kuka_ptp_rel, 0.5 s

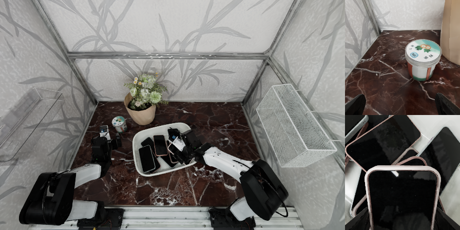R joints 36 91 51 -16 -5 -18, 305 -65 74, 41 41 -82, 79 -60 10, 75. L joints -2 83 22 38 -16 0, 378 338 105, 89 25 -37, 22 -97 -11, 88. Camera -60 -28 847, 62 0 -78, 0 -100 0

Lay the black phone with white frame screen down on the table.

R: PTP_REL {A1 -3.82, A2 -8.46, A3 -4.90, A4 6.57, A5 -11.43, A6 18.95}
R: GRIP(56.2)
L: PTP_REL {A1 1.35, A2 -13.86, A3 -4.63, A4 -4.94, A5 19.51, A6 -17.35}
